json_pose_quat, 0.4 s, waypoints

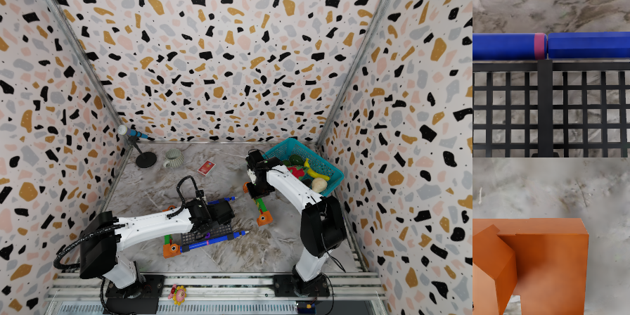R 318 -157 126, 14 4 -99, 33 -94 1, 16. L 213 62 111, 44 13 -89, 25 -97 -1, 8. Camera -114 -55 889, 64 -1 -76, 0 -100 1
{"right": {"position": [0.318, -0.157, 0.126], "rotation": [0.010, -0.983, -0.167, -0.075], "gripper": 0.016}, "left": {"position": [0.213, 0.062, 0.111], "rotation": [0.036, -0.963, -0.123, -0.235], "gripper": 0.008}}

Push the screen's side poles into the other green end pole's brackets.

{"right": {"position": [0.305, -0.129, 0.116], "rotation": [0.011, -0.987, -0.148, -0.070], "gripper": 0.001}, "left": {"position": [0.215, 0.069, 0.122], "rotation": [0.034, -0.958, -0.137, -0.249], "gripper": 0.000}}
